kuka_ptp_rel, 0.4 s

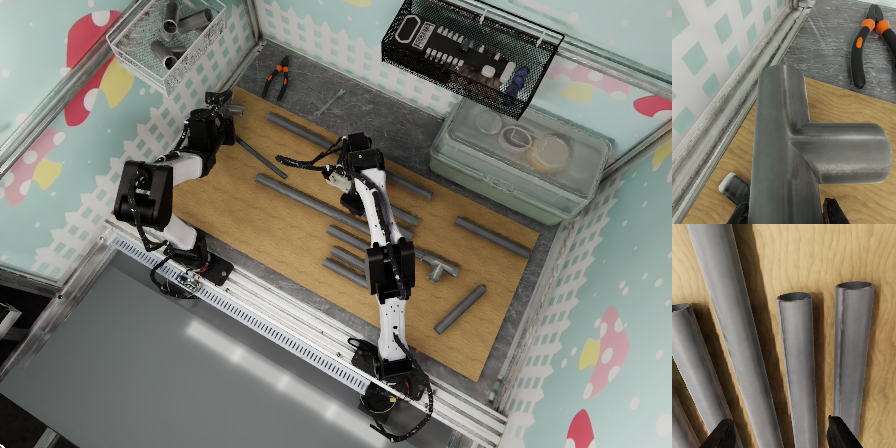R joints 39 128 120 -81 -1 -44, 338 -28 101, 0 1 -100, 99 -11 0, 52. L joints 18 88 34 22 -3 -1, 384 452 80, 76 36 -54, 41 -91 -2, 32. Camera -76 -184 1206, 28 16 -95, 49 -87 0

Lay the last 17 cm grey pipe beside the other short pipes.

R: PTP_REL {A1 -3.69, A2 -7.99, A3 -12.61, A4 4.11, A5 0.02, A6 7.83}
R: GRIP(53.2)
L: PTP_REL {A1 -10.12, A2 -8.59, A3 0.30, A4 -5.38, A5 -15.42, A6 -0.27}
L: GRIP(0.0)
